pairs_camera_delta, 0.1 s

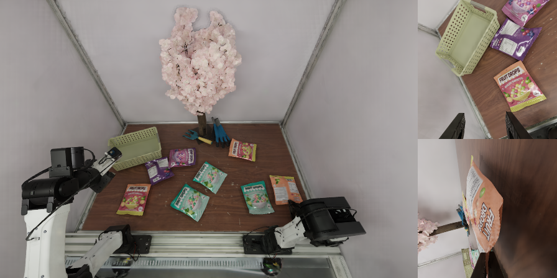R 395 308 817, -19 -46 87, 6 88 48, 5. L -381 123 638, -4 2 100, 75 66 2, 44. Camera 871, -2 -65 -76

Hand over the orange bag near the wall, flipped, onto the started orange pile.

R: position x=+4 y=-20 z=-27 rotation rx=+0.9 ry=+0.6 rz=-0.3 grip=-5 | L: position x=+0 y=+0 z=+0 rotation rx=-0.1 ry=+0.0 rz=-0.1 grip=+1
